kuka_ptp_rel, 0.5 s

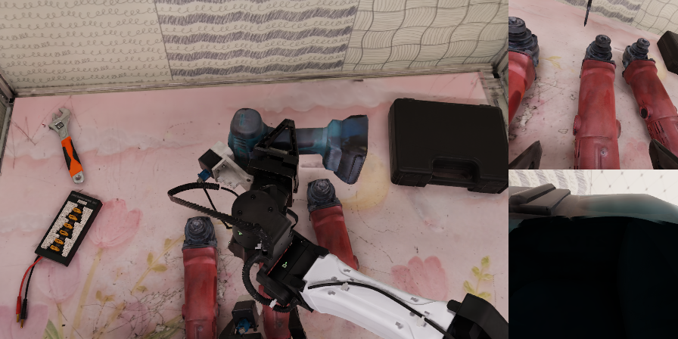R joints 53 118 85 34 71 -96, 436 8 279, 95 -31 0, 2 7 100, 61. L joints -77 91 38 -3 -61 -71, 212 37 97, 90 -7 -43, 6 -96 29, 88. Camera 59 60 899, 46 0 -89, 0 -100 0

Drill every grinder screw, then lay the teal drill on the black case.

R: PTP_REL {A1 -0.01, A2 0.09, A3 0.16, A4 0.04, A5 -0.03, A6 -0.01}
R: GRIP(21.3)
L: PTP_REL {A1 0.00, A2 0.01, A3 0.00, A4 0.25, A5 0.00, A6 0.00}
L: GRIP(88.9)
